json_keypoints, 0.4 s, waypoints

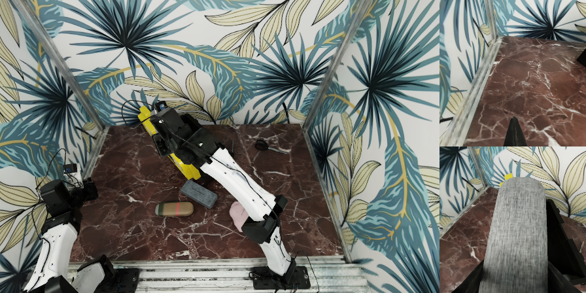R 361 79 385, 69 42 -59, 50 -86 -4, 61. L 312 411 181, 86 14 -48, 17 -99 0, 0. Camera -86 -82 925, 60 -1 -80, -1 -100 0
{"right": {"points": [278.4, 27.7, 455.4, 340.3, 113.7, 386.0, 381.2, 43.4, 383.0]}, "left": {"points": [208.1, 393.7, 238.4, 313.4, 401.2, 180.6, 310.1, 420.9, 180.6]}}

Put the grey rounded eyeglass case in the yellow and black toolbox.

{"right": {"points": [353.7, -70.4, 453.6, 412.1, 17.2, 386.1, 452.0, -41.0, 382.1]}, "left": {"points": [208.1, 393.8, 238.5, 313.5, 401.4, 180.8, 310.1, 421.1, 180.7]}}
